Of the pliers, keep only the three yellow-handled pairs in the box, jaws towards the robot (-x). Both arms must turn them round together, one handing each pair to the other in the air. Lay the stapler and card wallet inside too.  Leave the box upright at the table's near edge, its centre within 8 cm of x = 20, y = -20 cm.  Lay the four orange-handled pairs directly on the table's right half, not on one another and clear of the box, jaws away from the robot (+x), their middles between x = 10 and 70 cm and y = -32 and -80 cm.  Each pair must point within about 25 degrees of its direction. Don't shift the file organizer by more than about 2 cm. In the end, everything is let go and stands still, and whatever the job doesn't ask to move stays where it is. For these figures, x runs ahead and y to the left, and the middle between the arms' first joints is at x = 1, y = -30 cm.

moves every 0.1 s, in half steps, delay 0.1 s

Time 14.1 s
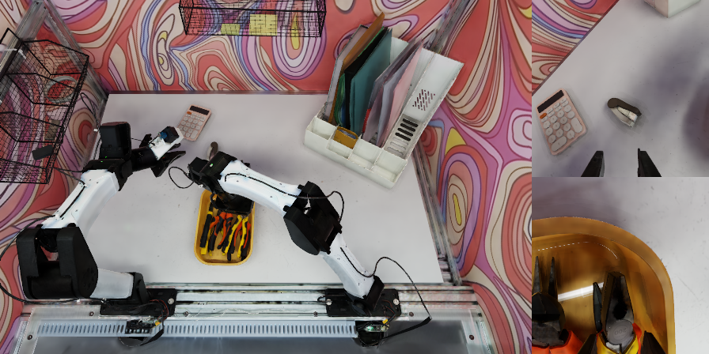C561 R481716344519598503596482478033 L437687380564551558551528419023

R500508508503502506500
R501508507503502506500
R503508506
R503508506
R503500506
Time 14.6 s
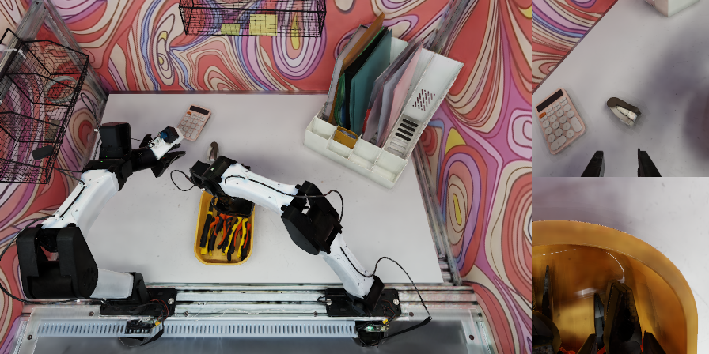C561 R481721344519598503596483478033 L437687380564551558551527419023

R501492507503502506500
R501490507503502506500
R500488506503502506500
R500488506503502506500
R500488506503500506500
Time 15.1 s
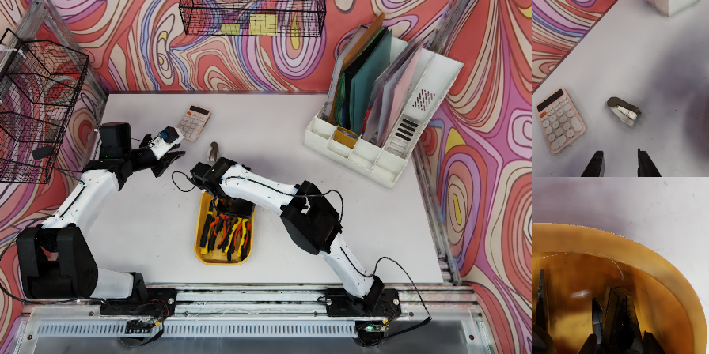C561 R481722344519598503596483478033 L437687380564551558551528419023

R500486506
R500488506
R501488504
R500492500
R500498497
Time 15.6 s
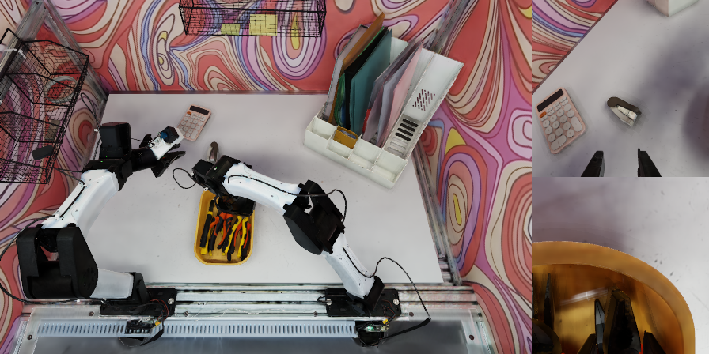C561 R481720346516599505596485476033 L437687380564551558551528419023

R500502494
R500502494
R501502496
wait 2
R501500499499500499467 L499498501501500499536
R501500499499500499467 L499498501501500499536
R501500499499500499476 L500498500500500500518
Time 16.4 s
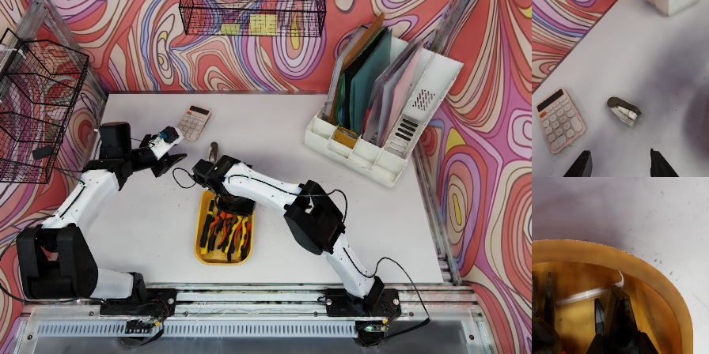C561 R481720346516599505596486477025 L437687380564551558551528419049

R501500499499500499476
R501500499499500499476
hold
R501474496497500497490
R503446494496500496490
R486406500500502508490
R467384504507504524490
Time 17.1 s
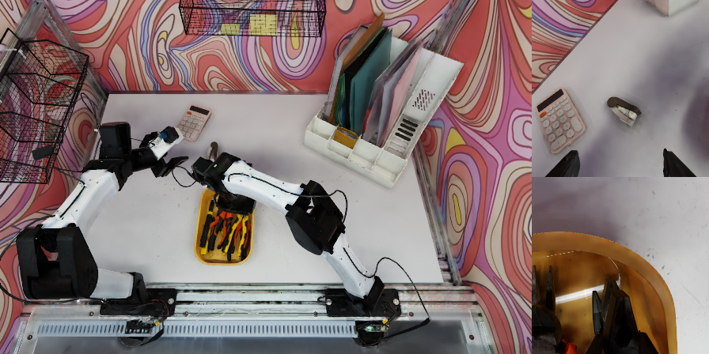C561 R481717345517598504596484477025 L437687380564551558551528419058

R443406522498514549490
R423426539487524572490
R415436559488528599490 L523492486513518502500
R412436579493530619490 L543486472525534503500
R426420567500522632490 L578478443542562503500
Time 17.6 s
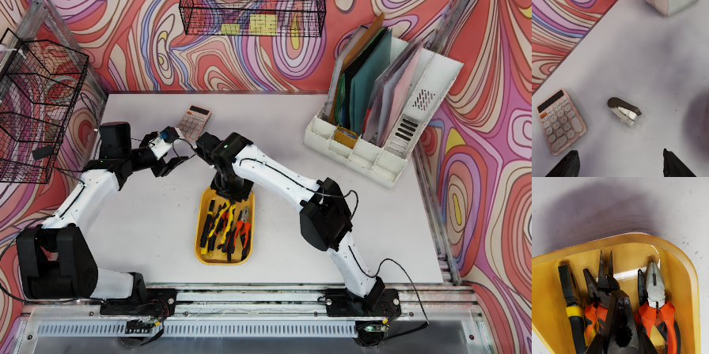C561 R474706351486599498593513466025 L437687380564551557550529418058

R427396560507514639490 L607474417557582503500
R446368542516500644490 L625470393569596502500
R466344528524488647490 L625464382578600499500
R500338492533476639490 L614462374581598494500
R530334465541468630490 L606460368582598486500
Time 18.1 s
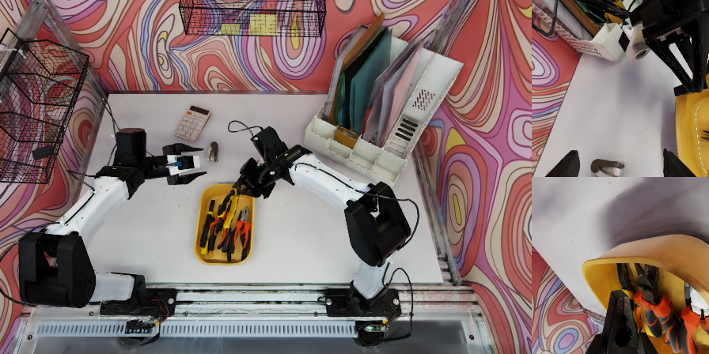C561 R477701355428570501561563451025 L456683365587537534507557418058

R536360456542472605490 L591464365579592481500
R533384456538474581490 L582470366574586478500
R509402477534478557490 L560478387557568481500
R494416489529480541490 L546482410543552483500
R486426497527484530490 L523490441526532489500
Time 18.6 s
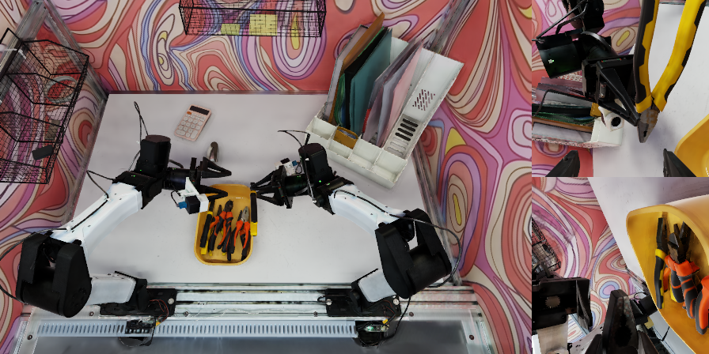C561 R487692349406533502529587459025 L473677345597522497479587455058

R487438496522488523490 L509496460513520493500
R487446496520490520490 L500498475504512496500
R492450497518490519490 L500498477500508497500
R493454499517492517490 L500498480497506497500
R494464500515494513490 L500496483497506497500
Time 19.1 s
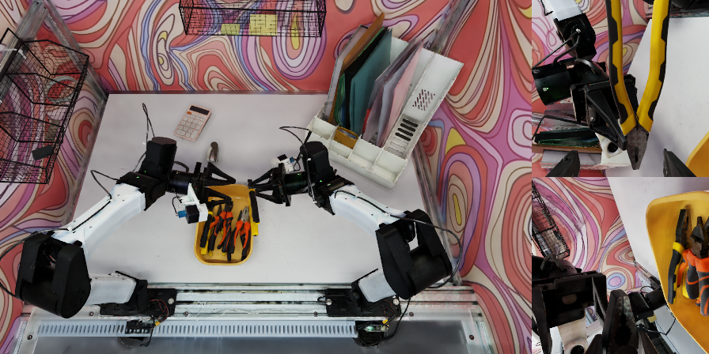C561 R486687348403526499525590464025 L475677340597520490478591465058

R494474503514496509490 L500498483497504497500
R497484506510500504490 L502500487
R499492507506502503490 L500502492
R499496507 L499506496
R499500504 L500506500
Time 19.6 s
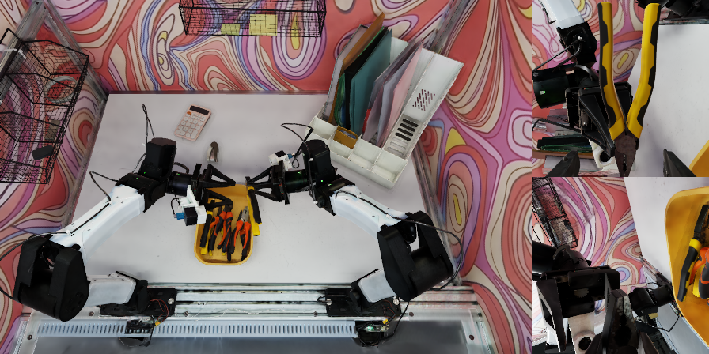C561 R485683348402521498521593470025 L475675338598519488478591465058

R500502503 L499506501
R500504503
R500506503
R500506503
R500506503
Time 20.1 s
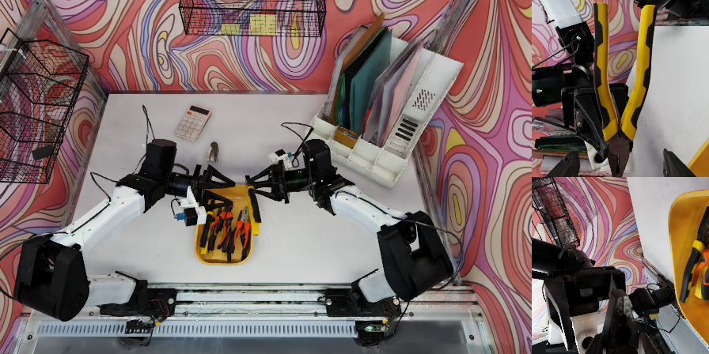C561 R485682348402521498520593471025 L475676338598518488478591464058

R500506503
R500504503
R501504501
hold
hold
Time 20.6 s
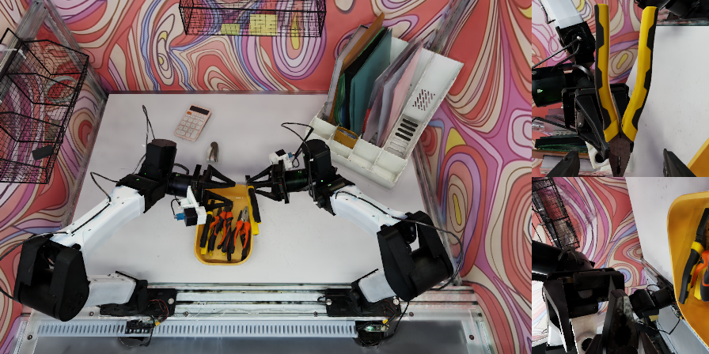C561 R485683348402521499520593470025 L475676338598518488478591464058

hold
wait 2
L521506502503502500500
L540510503506504503500
L557514503506504503500
L559518509507500504500
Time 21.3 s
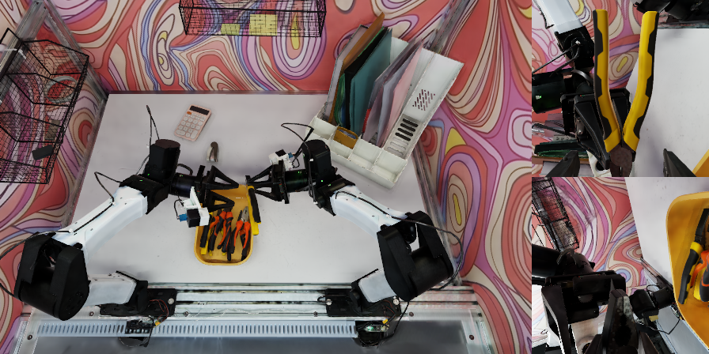C561 R485683348402521499520593470025 L479677337597518485478591466058

L555512513506496503500
L551510515506494503500
L534508514504492501500
L518506516501492501500
L507504516501492501500
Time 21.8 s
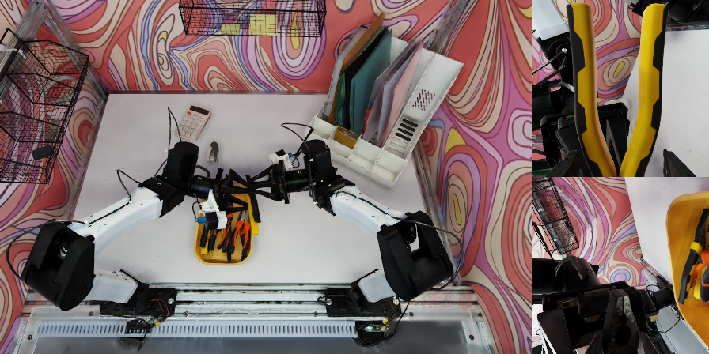C561 R485683348402521499520593470025 L488679336597520483476592468058

L506504514501494501500
L504506513
L504506510
L503506509
L503502506
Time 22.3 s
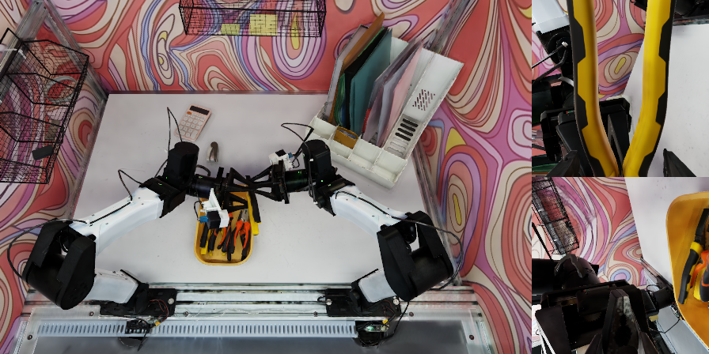C561 R485683348402521499520593470025 L488679337597520485476592468058

hold
hold
hold
L501498499501500499460
L501498499501500499460
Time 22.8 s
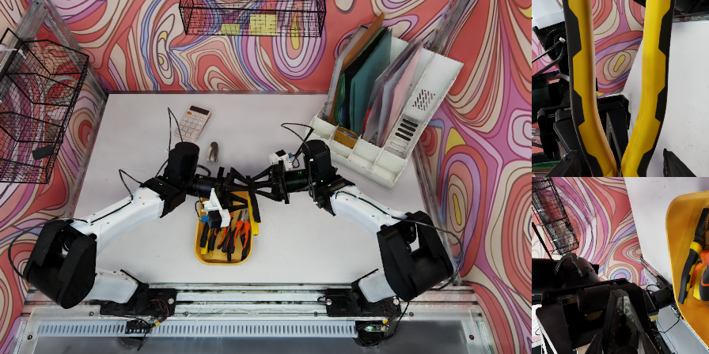C561 R485683348402521499521593470025 L488680338597521487476592468049

L500498500500500500460
L500498500500500500460
L500498500500500500460
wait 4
R500500500500500500514
R500500500500500500512
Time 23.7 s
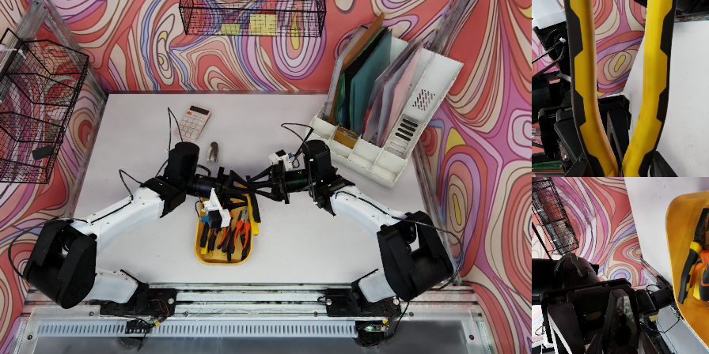C561 R485683348402521499521593470025 L488680338597520487476592468040

R500500500500500500511
L500494497
R500504503 L500492497
R500504503 L500492497
R525498503 L476490504499498499490
R552492502 L453486512494494500490
